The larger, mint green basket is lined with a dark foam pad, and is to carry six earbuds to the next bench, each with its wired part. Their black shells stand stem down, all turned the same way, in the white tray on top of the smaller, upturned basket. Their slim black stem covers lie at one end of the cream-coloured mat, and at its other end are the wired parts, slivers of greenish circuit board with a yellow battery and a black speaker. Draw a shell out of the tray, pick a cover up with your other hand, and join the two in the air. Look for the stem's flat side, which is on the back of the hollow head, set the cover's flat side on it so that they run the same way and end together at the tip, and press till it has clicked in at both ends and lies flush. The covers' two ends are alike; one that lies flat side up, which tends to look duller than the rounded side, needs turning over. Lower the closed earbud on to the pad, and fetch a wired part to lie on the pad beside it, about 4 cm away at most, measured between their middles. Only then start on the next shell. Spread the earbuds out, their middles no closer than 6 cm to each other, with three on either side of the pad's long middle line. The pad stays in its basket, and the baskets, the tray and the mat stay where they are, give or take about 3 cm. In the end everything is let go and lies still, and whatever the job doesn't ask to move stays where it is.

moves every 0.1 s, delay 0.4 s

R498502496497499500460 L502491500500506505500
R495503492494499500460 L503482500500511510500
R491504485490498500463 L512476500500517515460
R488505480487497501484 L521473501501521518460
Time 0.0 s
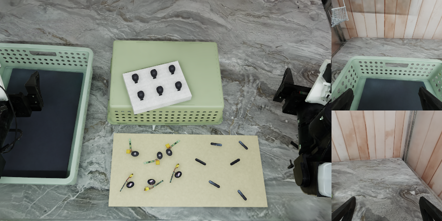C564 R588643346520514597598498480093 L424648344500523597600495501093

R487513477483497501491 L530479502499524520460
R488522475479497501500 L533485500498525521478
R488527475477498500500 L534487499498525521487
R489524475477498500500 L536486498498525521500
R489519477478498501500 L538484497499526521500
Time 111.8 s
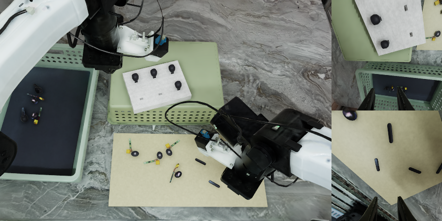C564 R546664287501600499560501580030 L480633340502599514494514401031

R488512501500495500500 L525496508505531501500
R488512500500495500500 L526496508505531500500
R490512500500495500500 L525498506505531500500
R491513500500495500500 L525499503504531501500
R493513500500496500500 L527499503504531500500
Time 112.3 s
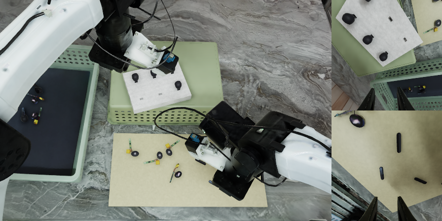C564 R543668288501600499556501583030 L486633341504599516460516410031

R495513500500496500500 L528499504503529499500
R496510500500496501500 L521499501502523499500
R497508500500496501500 L518499499501520499500
R497507500500497500500 L516499497501518499500
R497506500 L518499498501518499500
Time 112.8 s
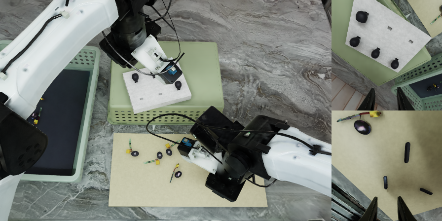C564 R540672287501600498553501585030 L493634344508598519428518433031

R498507500 L518499498501516499500
R498507499 L518500498501516499500
R499507499 L516500496500516499500
R499505499 L513499495500512499500
R498504499 L511498495500508498500
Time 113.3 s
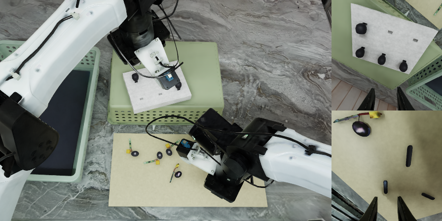C564 R540673288500600499552501585030 L496635346510598518417518448031

R498504499 L509498494499505498500
R498504499 L509498494499504498500
R499503499 L509497495499503498500
L509497495499502498500
L508498495
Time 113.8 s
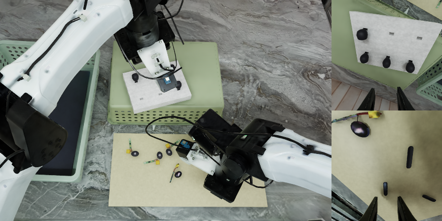C564 R540674288500600499552501585030 L499636346511598518410518459031

L504500496
L501500498
hold
hold
hold
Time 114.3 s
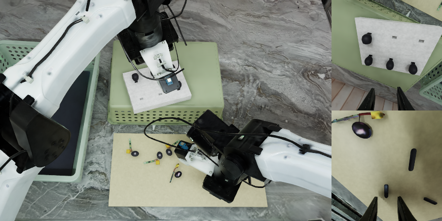C564 R539675288501600499550501586030 L501635345514598517409519462031

hold
L500506501499500501500
L500512502
L501518502497500502500
L501523502496500503500
L502520503497500502500
L502517503498500502500
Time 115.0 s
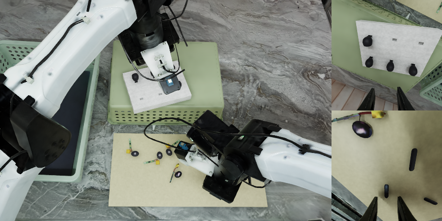C564 R539675288501600499550501587030 L501636345513598517409519462031

L502511503
L501511503499500501500
L501512503
L501515502498500502500
L501514502
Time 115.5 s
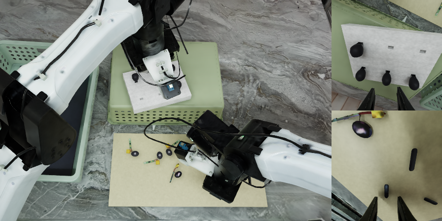C564 R539675288501600499550501587030 L501643345510599511409513461031

L501513502
L500511502499500501500
L500508502
L500506502
L500506502
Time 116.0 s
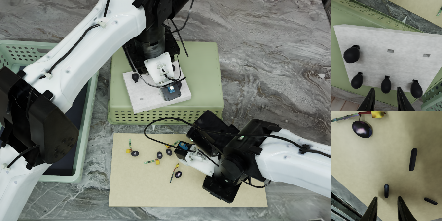C564 R539675288501600499550501587030 L501646345508599510409511461031

L501505502
L500504502
L500503502
L501502502
hold
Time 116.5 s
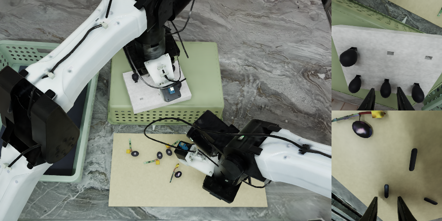C564 R539675288501600499550501587030 L501647345508599509409511461031

hold
hold
hold
hold
hold
hold
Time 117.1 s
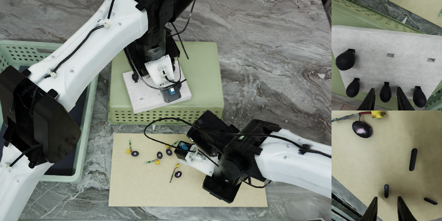C564 R539675288501600499550501587030 L501649345507599508408510461031

hold
R499503500 L499498501
R497506499500501500500 L498497501501499501500
R497509499 L498497501
R497510501 L498499500
R496507503502502502500 L497500500
R496505504502502502500 L496501499
R497505504502502502500 L495501498
R497504503 L495501497
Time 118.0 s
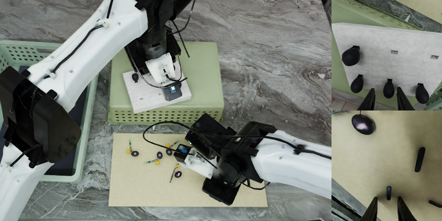C564 R540677286502600497549501587030 L502648346509599510409512461031

R497504503 L495501498
R497504503 L496501498
R497504503501501502476 L497501499500500501468
R497504503501501502476 L498501499500500501468
R497504502501501502489 L499499499501500500487
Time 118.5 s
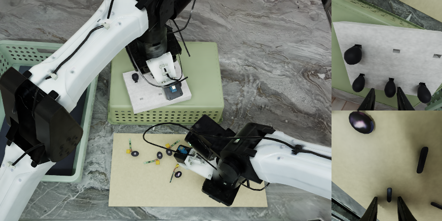C564 R540677286503600497550501587030 L502648346509599510409512461031

R497504502 L499499500501500500486
R498504502 L499499500501500500486
R497504502
R498504501 L499494500
R498504501 L499489500502500499490
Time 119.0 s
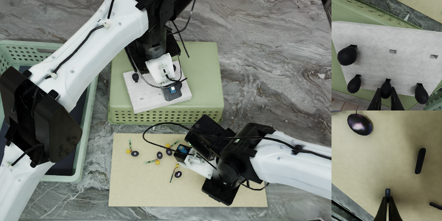C564 R539677287503600498550500587005 L502648346508599510409511461014

R498504501 L499487500
R497504502 L500486500503500498490
R498504501 L500483500503500497490
R498504502 L501480500504500497490
R498504501 L501477501504500496490
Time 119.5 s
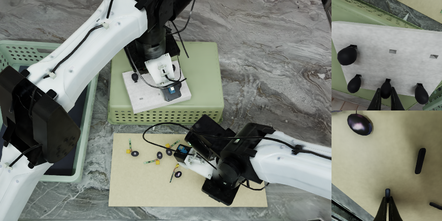C564 R539677287503600498550500587005 L501648346507599511409511461014

R498504501 L501474500505500496490
R498504501 L501474501505500496490
R497504501 L501474500505500496490
R498504502 L502477501504500496490
R498504501 L502478501504500496490
R498504502 L502479501504500496490
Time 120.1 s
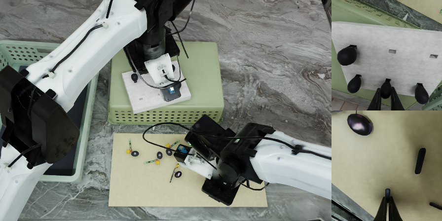C564 R539677287503600498550500587005 L501647346507599511409511461014

R498504501 L503479501504500496490
R498504501 L503480502504500496490
R497504501 L503483502504500496490
R498504501 L502489501502500497490
R498504501 L501497500
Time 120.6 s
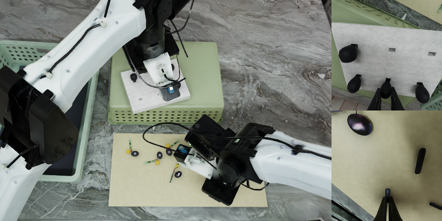C564 R539677287503600498550500587005 L500646345507599512409511461014

R498504502 L501505500
R498504501 L502507499
R498504501 L502507499
R498504501 L502507500
R498504501 L502507500
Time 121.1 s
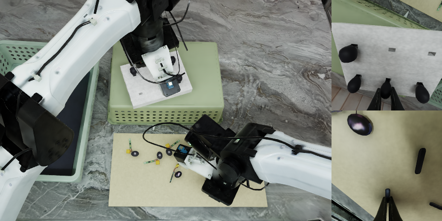C564 R539677287503600498550500587005 L500640346510598516409515462014

R498504502 L502506500
R498504502 L502506500
R498504501 L501506500
R498504501 L501506500
R498504501 L500506501
R498504502 L500505501
R498504501 L500504501
R498504501
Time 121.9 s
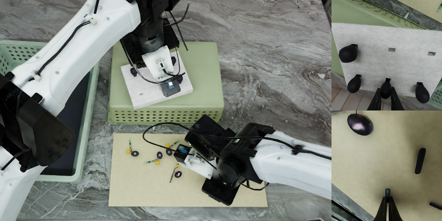C564 R539677287503600498550500587005 L501640345511598515409516462014

R498504501
R498504501 L500498500
R497504502 L500498500
R498502501 L500500500
R498499501 L500501500
R498499501 L499502499
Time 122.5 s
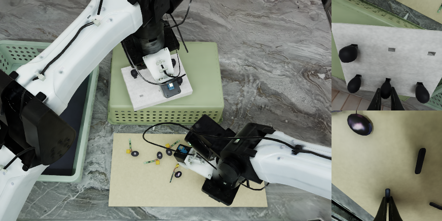C564 R539677287503600498550500587005 L501642345510599514409514461014

R497499502 L500500499
R496499503 L499500499
R496499503 L500494500
R496499503501501502512 L500489501503500498490
R496499503501501502512 L500486500503500498490
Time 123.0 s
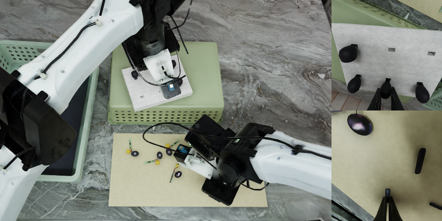C564 R539677287503600498550500587005 L501645345509599512409513461014

R496499502500501502508 L500486500503500498490
R496499501 L500486500503500498490
R496499501 L499486500503500498490
R496499501 L499488500503500498490
R494499502 L499494500
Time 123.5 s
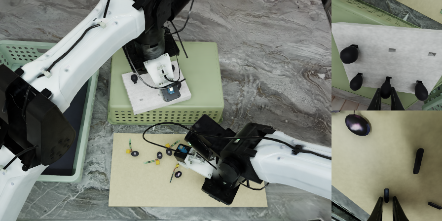C564 R540677287503600499550499587016 L501647346508599512409512461014

R491498504 L499502499
R491499505 L499508499
R491500506 L499510499
R493502505 L499508499
R495505504 L499506500
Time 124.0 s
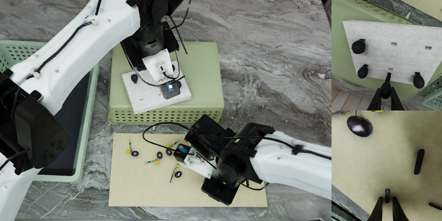C564 R539677287502600498550500586016 L501642346511598515409516462014

R495505504 L499505500
R495504504 L500505500
R495504504 L499506499
R495504504 L499507499
R495504504502500501490 L499507499
